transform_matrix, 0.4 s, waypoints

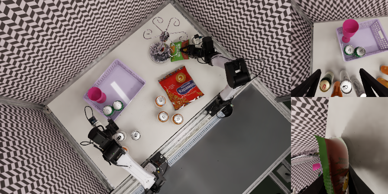R 416 -347 51, 75 43 -50, -36 -36 -86, 32. L 362 334 263, 59 -5 -81, -8 -100 0, 89. Camera 210 164 1382, 10 -9 -99, -66 -75 0
right matrix: 0.551 -0.364 0.751 0.416 -0.827 -0.357 0.434 -0.347 0.110 -0.860 -0.498 0.051; gripper: 0.032
left matrix: 0.804 -0.081 0.589 0.362 -0.064 -0.997 -0.049 0.334 0.591 0.002 -0.807 0.263; gripper: 0.089

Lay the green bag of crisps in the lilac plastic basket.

right matrix: 0.557 -0.362 0.747 0.337 -0.823 -0.364 0.436 -0.411 0.114 -0.858 -0.501 0.115; gripper: 0.030
left gripper: 0.090
